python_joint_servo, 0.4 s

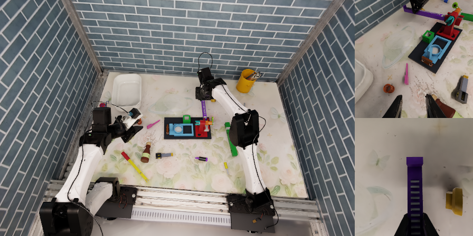R joints 25 144 131 -51 9 17, 549 -83 69, 46 4 -89, 8 -100 -1, 18. L joints 3 56 39 -30 35 40, 273 222 179, 59 -55 -59, -74 -66 -12, 33. Camera -107 35 911, 51 2 -86, 7 -100 2
right.servo_j([0.436, 2.516, 2.292, -0.891, 0.152, 0.305])
right.gripper.move(0.018)
left.servo_j([0.046, 0.973, 0.684, -0.519, 0.618, 0.697])
left.gripper.move(0.033)

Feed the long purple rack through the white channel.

right.servo_j([0.435, 2.499, 2.296, -0.865, 0.167, 0.296])
right.gripper.move(0.004)
left.servo_j([0.117, 1.014, 0.773, -0.684, 0.612, 0.693])
